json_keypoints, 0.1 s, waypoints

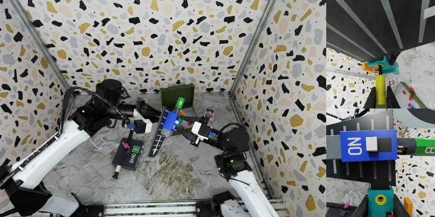R 207 -113 419, 36 91 21, 76 -42 50, 34. L 230 -54 421, -1 -97 -24, -51 21 -83, 13. Camera -119 -55 884, 64 -2 -77, -3 -100 0
{"right": {"points": [164.1, -222.1, 393.3, 186.9, -101.9, 405.5, 227.8, -124.4, 432.1]}, "left": {"points": [231.6, 62.8, 450.1, 221.9, -50.3, 407.6, 238.7, -57.2, 435.1]}}

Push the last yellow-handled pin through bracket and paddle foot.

{"right": {"points": [164.5, -222.9, 393.9, 200.2, -109.6, 413.4, 215.6, -117.9, 423.1]}, "left": {"points": [227.7, 58.8, 452.8, 221.5, -55.7, 415.9, 231.6, -59.9, 432.6]}}
